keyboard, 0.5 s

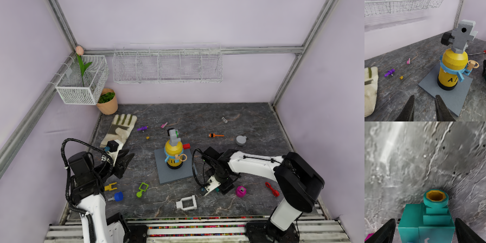R 172 853 313, 1 100 -1, -57 1 82, 80. L -214 649 361, 56 30 77, 81 1 -59, 25. Camera 878, 0 77 63, 100 0 0

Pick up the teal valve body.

R> x40 L> x1
